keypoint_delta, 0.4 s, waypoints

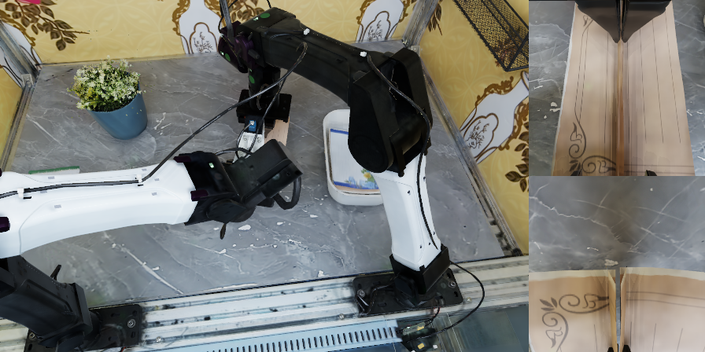R 1 581 463, 0 100 -1, 99 0 -16, 2. L -23 557 340, 9 72 69, 99 2 -15, 36. Camera 702, 0 86 52, 100 0 0

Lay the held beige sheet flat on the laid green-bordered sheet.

R501500499506500499497500501 L500500500504500499496500501
